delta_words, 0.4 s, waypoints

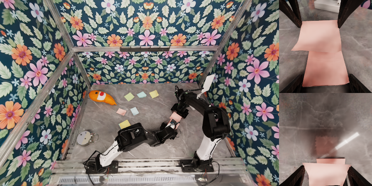R 298 831 466, -2 100 3, 76 3 -65, 74. L 245 880 385, 58 46 67, 75 0 -66, 81. Camera 893, -1 77 64, 100 1 0

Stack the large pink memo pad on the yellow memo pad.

R right 5 up 1 near 5 tipnear 2 ccw 1 tipright 1 close 3 L right 4 away 3 tipaway 0 close 8
